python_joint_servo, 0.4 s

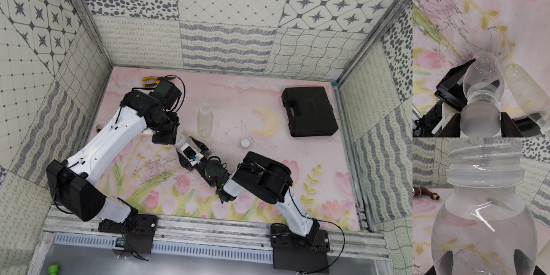R joints 61 131 49 81 18 -17, 293 132 89, 72 69 -1, 67 -69 28, 62. L joints -27 84 82 -73 4 -114, 269 161 201, 16 -19 -97, 99 -3 17, 40. Camera -98 26 920, 46 3 -89, 8 -100 1
right.servo_j([1.061, 2.285, 0.861, 1.419, 0.308, -0.295])
right.gripper.move(0.062)
left.servo_j([-0.473, 1.471, 1.432, -1.275, 0.072, -1.988])
left.gripper.move(0.040)

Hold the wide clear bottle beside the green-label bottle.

right.servo_j([1.060, 2.289, 0.860, 1.419, 0.303, -0.295])
right.gripper.move(0.021)
left.servo_j([-0.490, 1.474, 1.375, -1.197, 0.064, -2.005])
left.gripper.move(0.034)
